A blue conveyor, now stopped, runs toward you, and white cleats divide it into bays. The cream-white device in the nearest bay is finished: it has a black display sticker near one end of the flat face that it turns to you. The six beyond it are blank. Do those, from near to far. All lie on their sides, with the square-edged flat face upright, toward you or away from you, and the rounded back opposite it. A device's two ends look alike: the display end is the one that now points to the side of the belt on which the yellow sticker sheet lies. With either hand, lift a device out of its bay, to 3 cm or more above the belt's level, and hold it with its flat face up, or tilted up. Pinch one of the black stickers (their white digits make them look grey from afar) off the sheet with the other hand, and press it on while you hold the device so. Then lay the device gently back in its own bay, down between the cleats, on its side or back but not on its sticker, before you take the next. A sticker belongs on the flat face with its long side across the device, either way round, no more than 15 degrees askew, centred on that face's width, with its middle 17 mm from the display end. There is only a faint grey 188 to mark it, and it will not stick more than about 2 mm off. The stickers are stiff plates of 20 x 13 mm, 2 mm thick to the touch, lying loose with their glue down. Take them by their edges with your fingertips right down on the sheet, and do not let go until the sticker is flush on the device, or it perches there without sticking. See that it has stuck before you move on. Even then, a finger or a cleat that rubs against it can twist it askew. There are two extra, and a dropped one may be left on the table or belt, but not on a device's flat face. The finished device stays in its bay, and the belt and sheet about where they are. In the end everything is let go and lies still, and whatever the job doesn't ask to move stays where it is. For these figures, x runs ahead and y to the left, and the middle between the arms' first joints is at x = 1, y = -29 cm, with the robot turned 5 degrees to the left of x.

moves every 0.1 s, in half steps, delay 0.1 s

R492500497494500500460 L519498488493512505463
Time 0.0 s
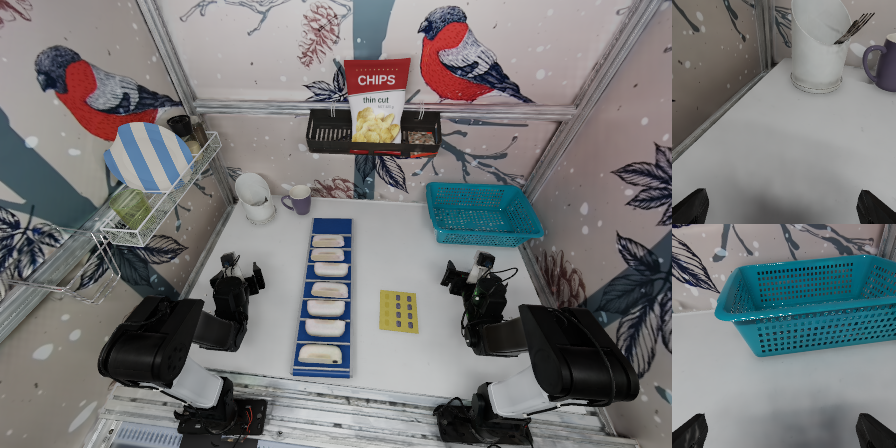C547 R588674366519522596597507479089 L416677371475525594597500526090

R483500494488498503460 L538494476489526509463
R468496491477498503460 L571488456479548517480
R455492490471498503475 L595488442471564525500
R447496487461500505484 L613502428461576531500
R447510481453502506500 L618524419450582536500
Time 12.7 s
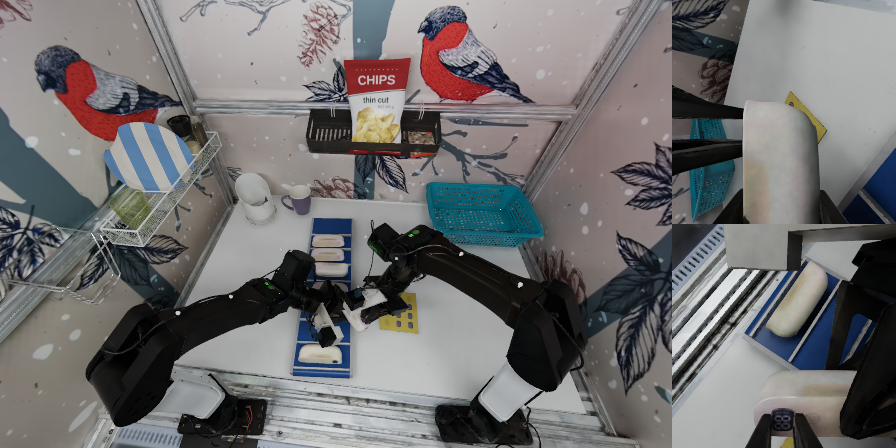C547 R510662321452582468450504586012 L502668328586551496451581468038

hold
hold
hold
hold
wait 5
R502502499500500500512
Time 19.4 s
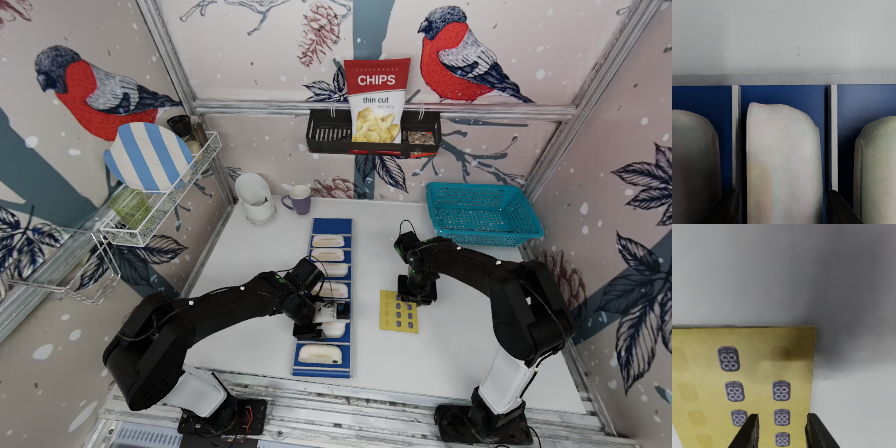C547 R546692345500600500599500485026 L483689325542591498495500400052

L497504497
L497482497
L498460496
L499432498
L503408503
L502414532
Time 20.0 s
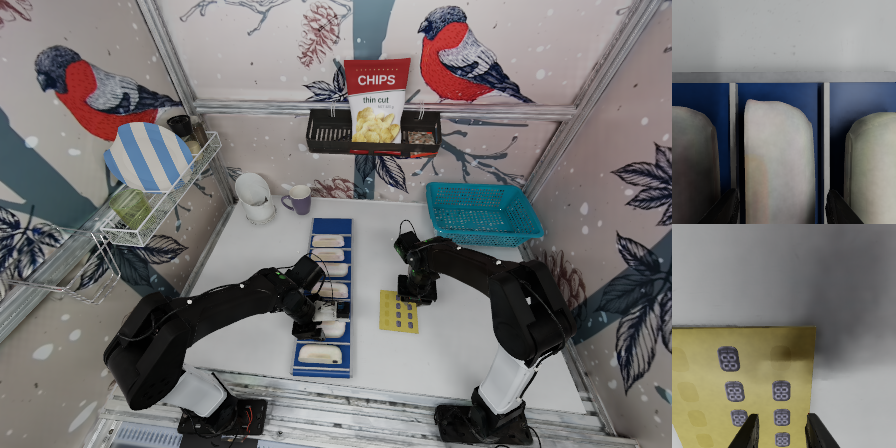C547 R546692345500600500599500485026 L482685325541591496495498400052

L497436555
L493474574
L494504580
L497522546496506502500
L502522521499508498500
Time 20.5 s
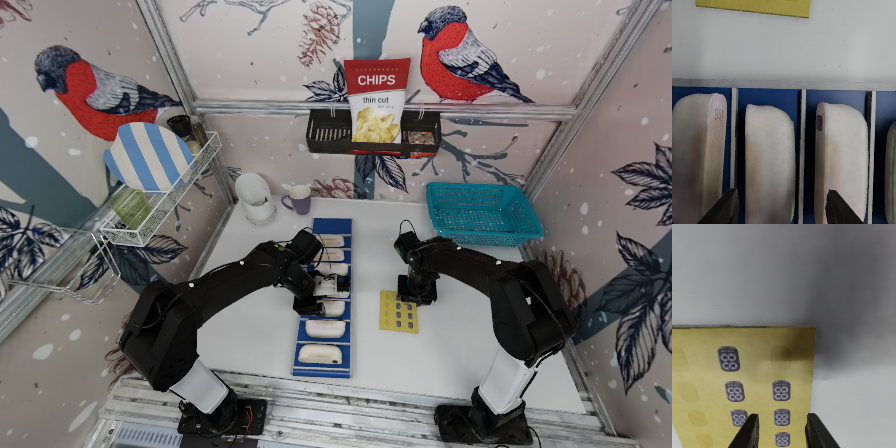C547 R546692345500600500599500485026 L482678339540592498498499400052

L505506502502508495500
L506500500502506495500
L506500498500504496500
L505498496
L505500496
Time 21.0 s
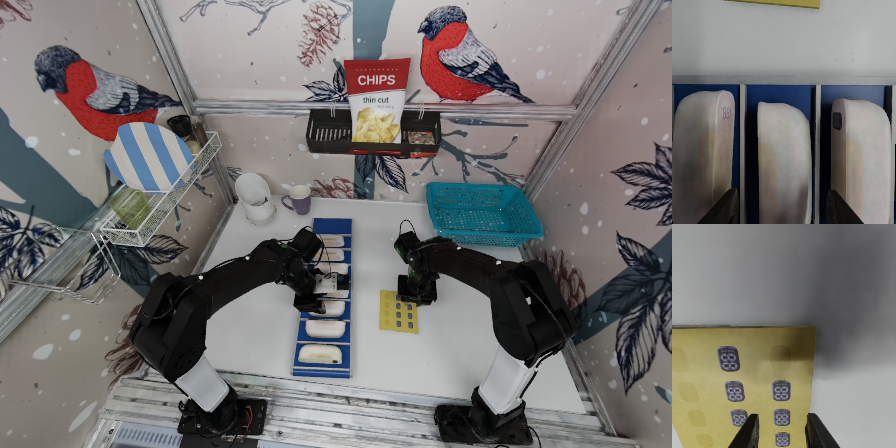C547 R546692345500600500599500485026 L482680341540592498496500400052

L502500495
L503498497
L503498497
hold
hold
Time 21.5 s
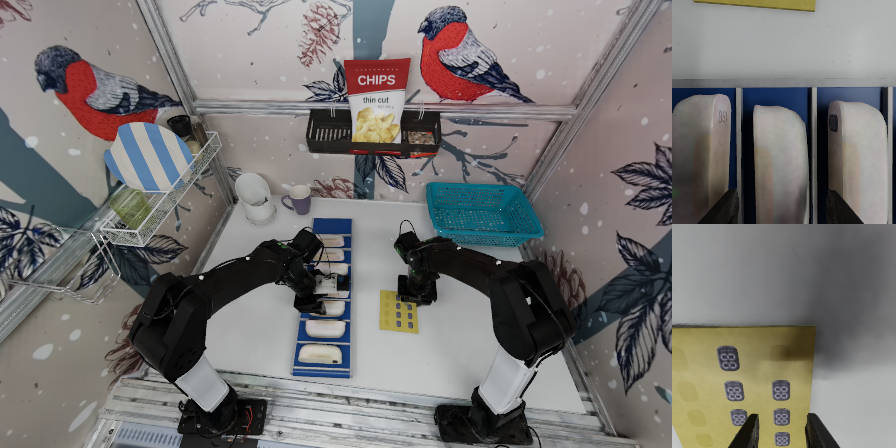C547 R547692345500600500599500485026 L483680340541591497495499400052

hold
hold
R498512501 L500506500
R497524499500498500500 L500512500500496500500
R496530502 L500522500
R494530507 L501530502
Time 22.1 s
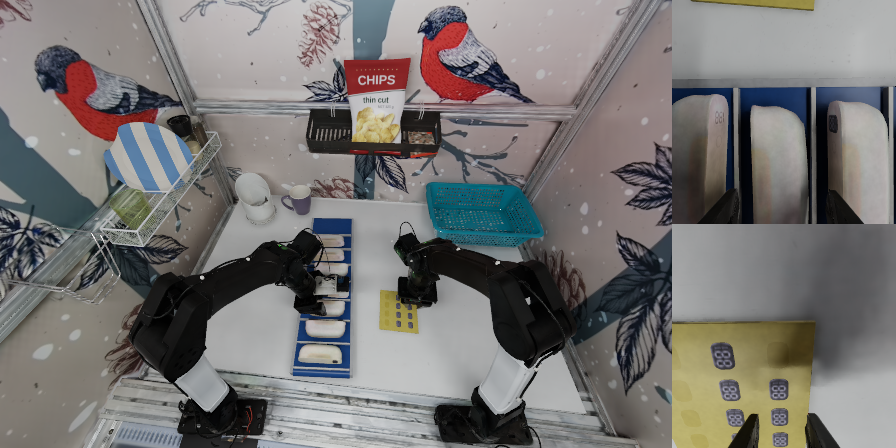C547 R547693344500600498599500485026 L483682339541591497494499400052

R495524513 L502532504
R496518512 L502534506
R497514510 L503530507
R497512508 L503528507
R499512507 L504518505
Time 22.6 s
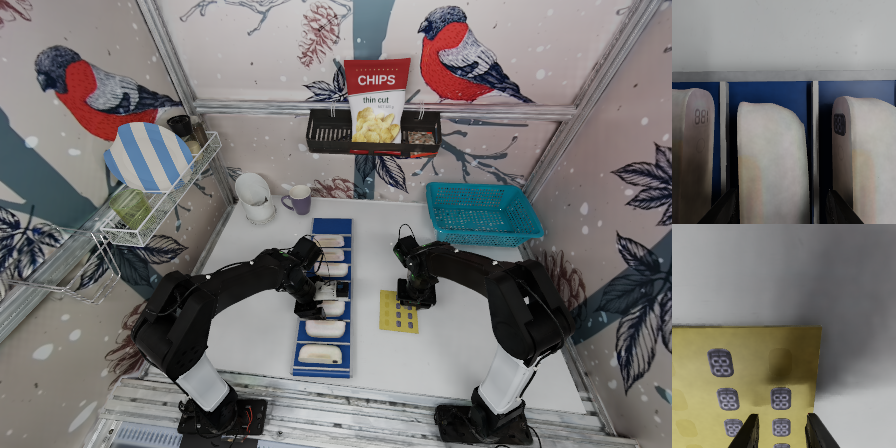C547 R546695344500600499599500485026 L482687339542591497494499400052

R499512507 L502512504
R498516505 L502508504
R500518504 L501508502
R499514503 L500508500
R499508503 L500508500
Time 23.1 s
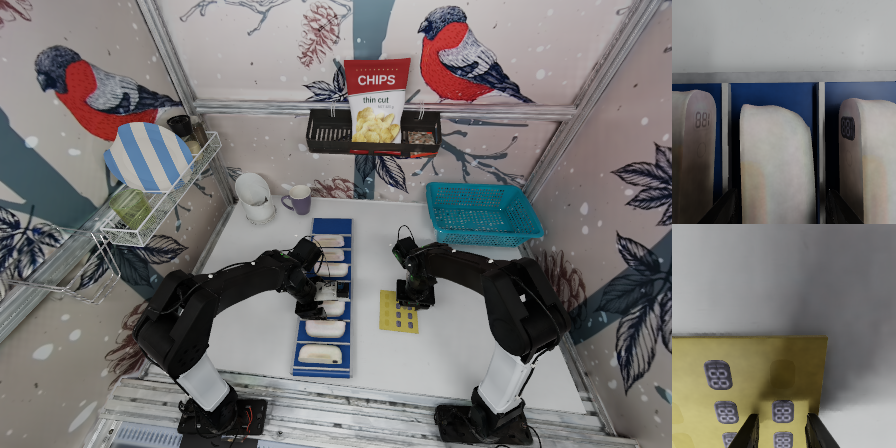C547 R546697344500600499599500485026 L483688340542591498495500400052

R500502504 L498506501
L498506501
hold
hold
hold
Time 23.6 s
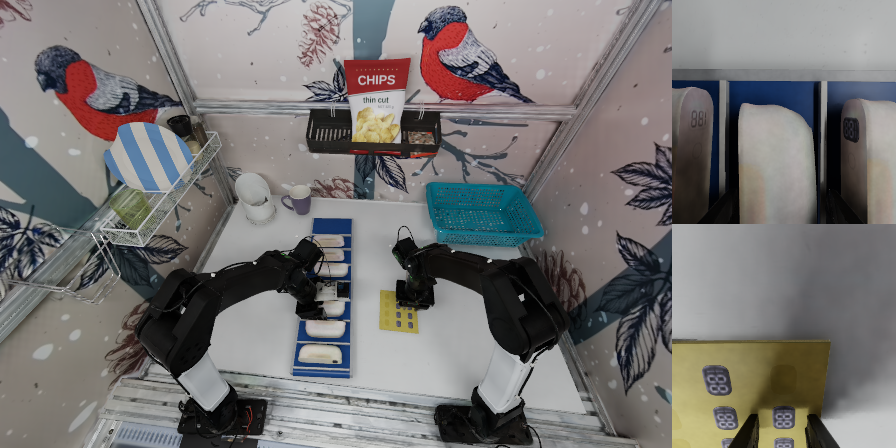C547 R546698345500600499599500485026 L483689340542591497496499400052

hold
R501502502
R500504500
R500504500500500500482 L500500500500500500474
R500504500500500500482 L500500500500500500474
R502504499500500500491 L500500500500500500486
R502504499 L500498500501500502489
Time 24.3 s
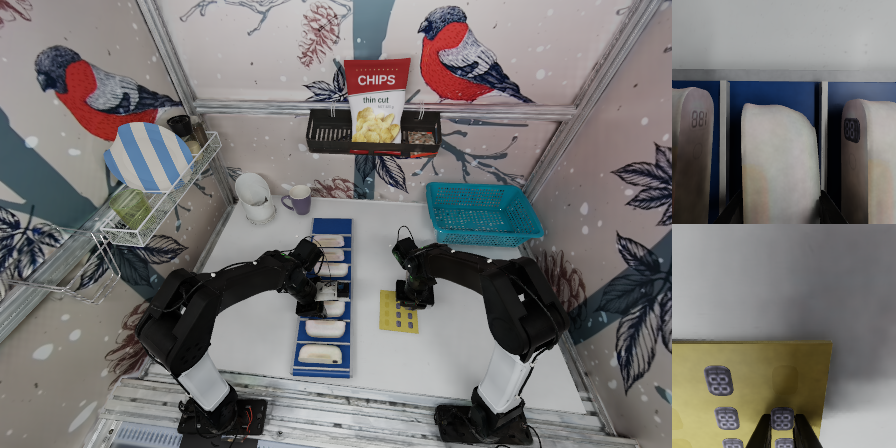C547 R546698345499600500599501485011 L483689340542591497496499400038

R503504497 L500498500500500500489
R503504497 L498498501500500500489
R503488497 L498484501
R503472497 L500466500
R501444497505474507500 L500434500
R500416500511446515500 L501402502
R495388504517424526500 L504390505514508492490
R493372509521414530500 L501392502523518486490
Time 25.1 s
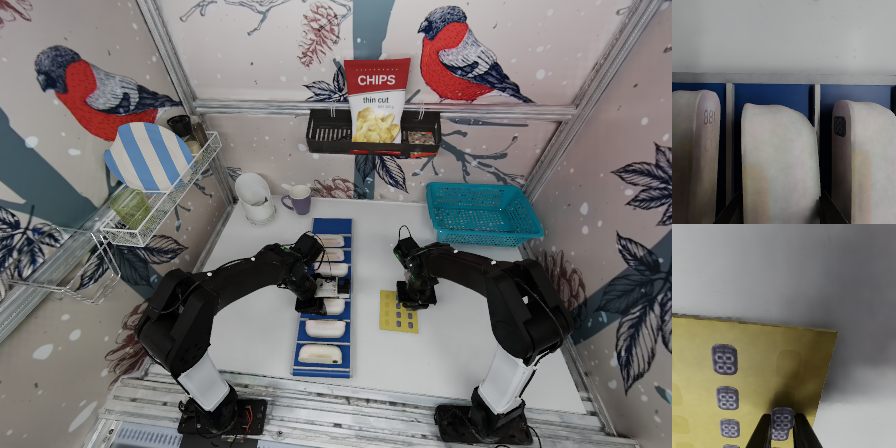C547 R546694343497600499600503500011 L483683340541591496496497400038

R483374507522408532500 L505408491534534477490
R474382495522402532500 L514420488544548471490
R459392480519400531500 L532438483552558464490
R449396469520400533500 L545458477555564460490
R439398467521402535500 L557470477558566457490
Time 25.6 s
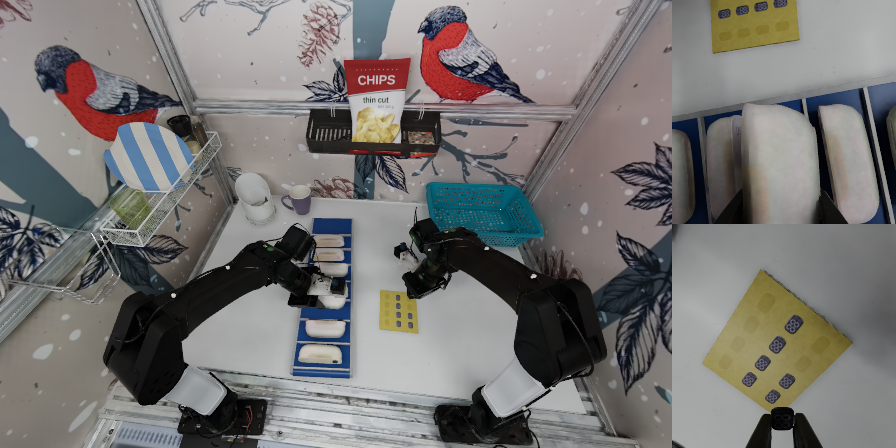C547 R544677344478598503583517552011 L484671338551586504477518404038

R435398462521402535500 L567472479563568453490
R429398458521400537500 L572466481566570449490
R425398455520400537500 L576460484569570446490
R428400451520400537500 L576450486571570445490
R430406451517402536500 L575444482571570445490
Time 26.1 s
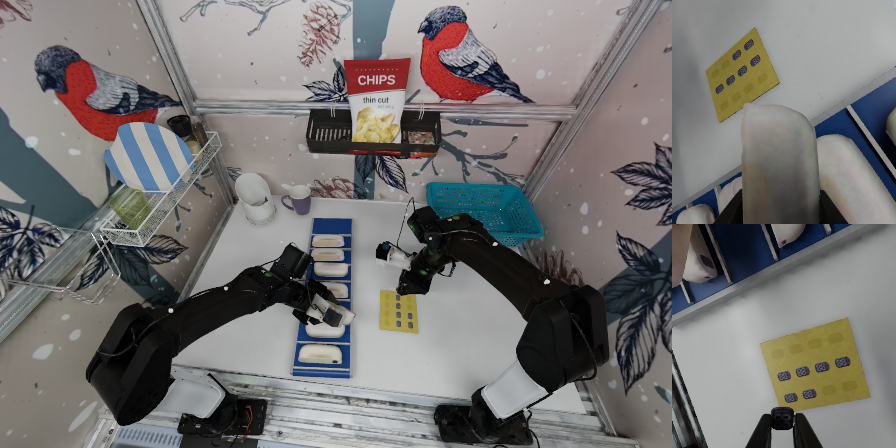C547 R533663340462592495536520591012 L491675332569572503451549428038

R431414448514402535500 L567440484563562448490
R434418445512402534500 L557442485555552454490
R435434440512402534500 L541450490539536464490
R437450435510402535500 L528460495527524476490
R448484431504430526500 L520466496517516482490
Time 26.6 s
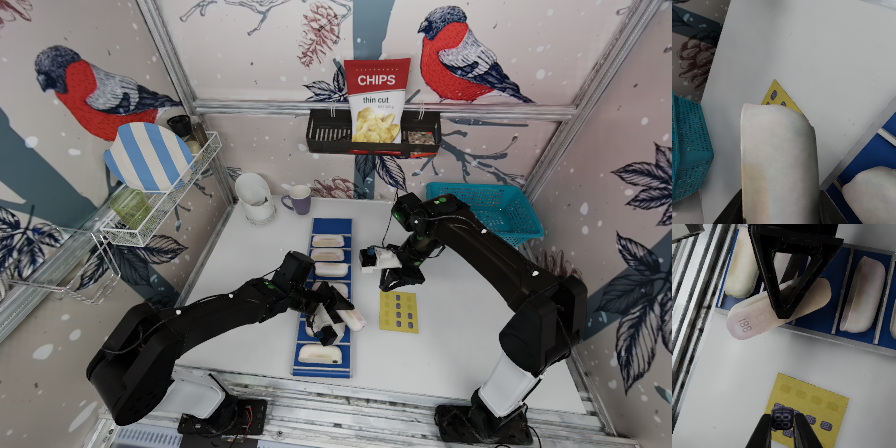C547 R521651336454586479475510596012 L499671329582556498448575460038

R461510432501458519500 L516472496512512487490
R474516442499482513500 L514476497508510488490
R479508459503492512500 L514476497508508488490
R480486478506498515500 L512480497507506491490
R482478483506500515500 L508484499504504494490
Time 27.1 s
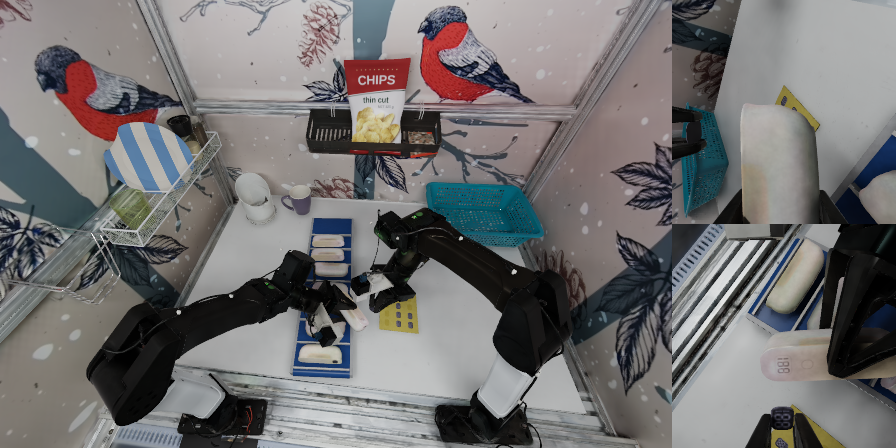C547 R515659326457584466451510587012 L501669329585553497449579466038

R485474485503502512500 L502490499
R488470486502502510500 L501492502
R489468485502502510500 L499494503
R492468486499502509500 L499494503
R494468485499502509500 L499494503
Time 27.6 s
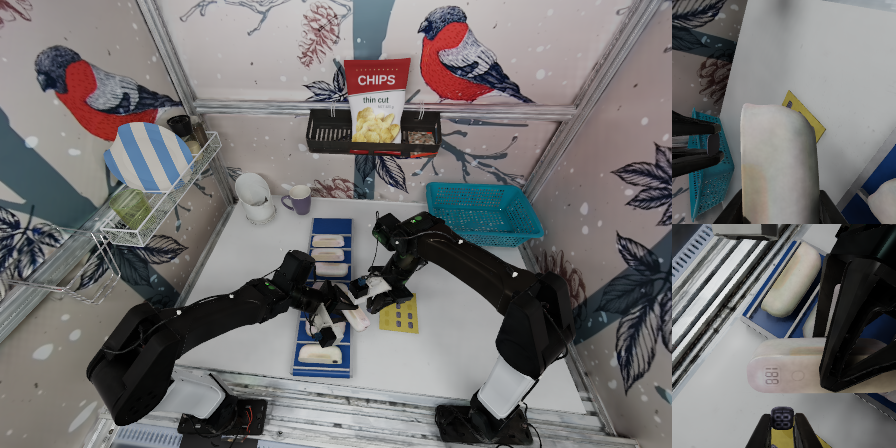C547 R514660326456584468450507587012 L502668328586551496450581468038

R495468483499502509500 L499494503
R496470484499502507500 L499494503
R497478488 L501494502
R499492492 L501496502
hold
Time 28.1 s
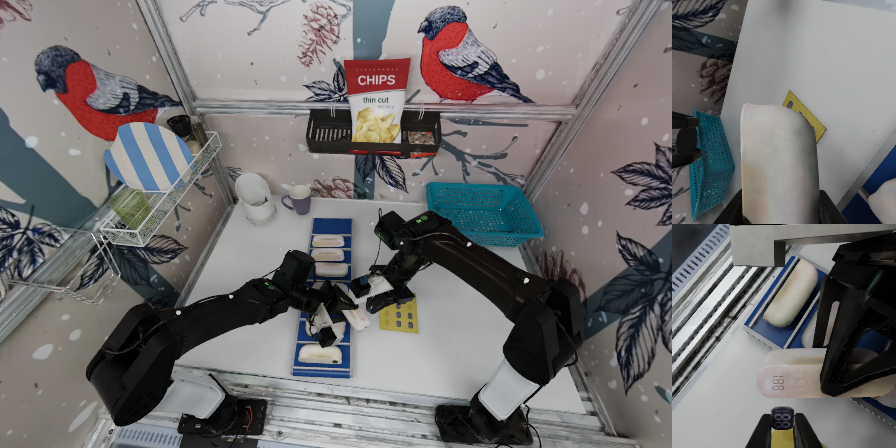C547 R513656324452582469451504587012 L502668328586551496450581468038

hold
hold
hold
hold
hold
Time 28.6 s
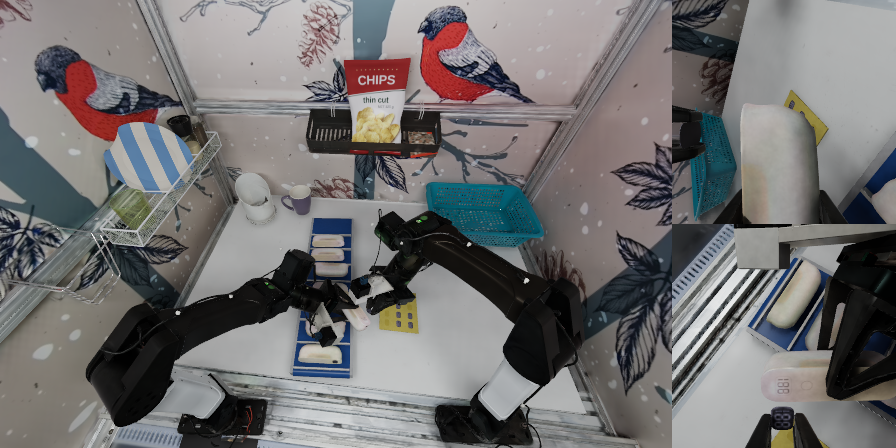C547 R513656324452582468451506587012 L502667329586551496451581469038

hold
hold
hold
hold
hold
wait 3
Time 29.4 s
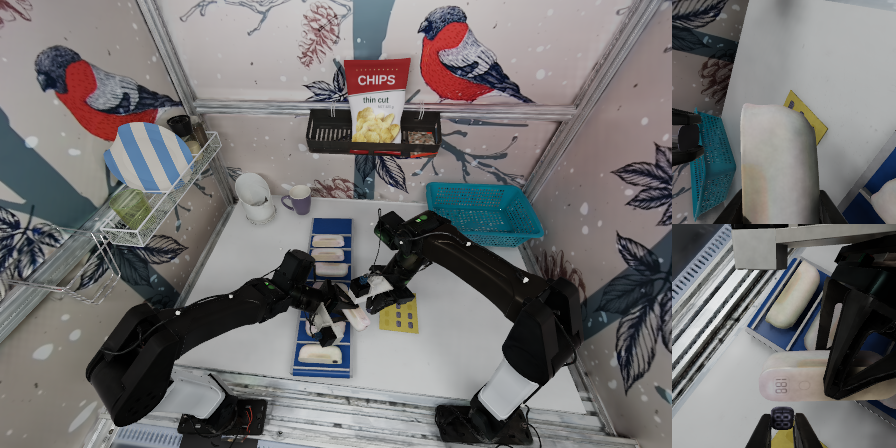C547 R513656324452582468451506587012 L502668328586551496451581468038

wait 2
R499504503503498501500
R497508503504496500500
R495516498
R491524493
R493522494
R500518496
R503510501
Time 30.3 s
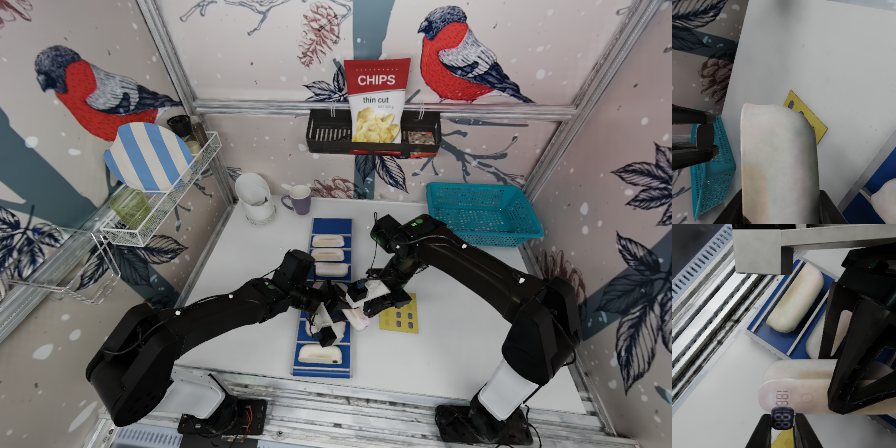C547 R511657323453582467449505586012 L502668328586551496451581468038

R504510500
R506510500
R506510500
R504506500
hold
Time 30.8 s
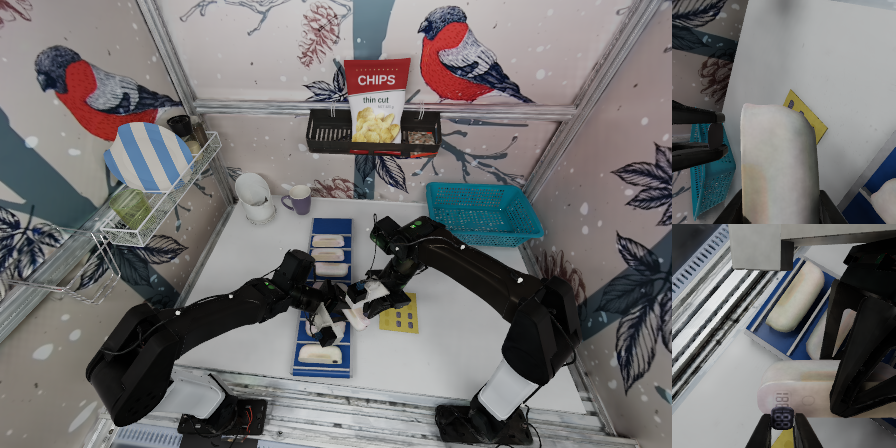C547 R511659323453582467449505586012 L502668329586551496450581468038

R500504500
R498508496
R495512493
R491514495
R490512496
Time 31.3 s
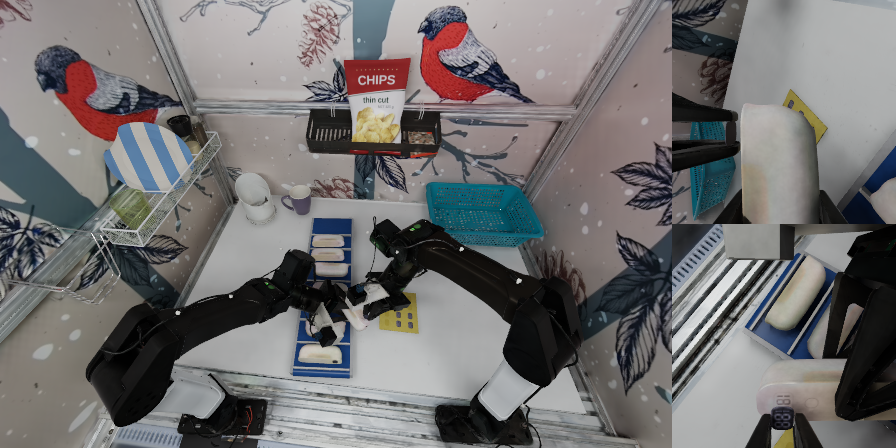C547 R511661322453582468450505586012 L502668329586551496450581468038

R491512495
R495508498 L502496499
R498504496 L502494499
L502496499
L502496499
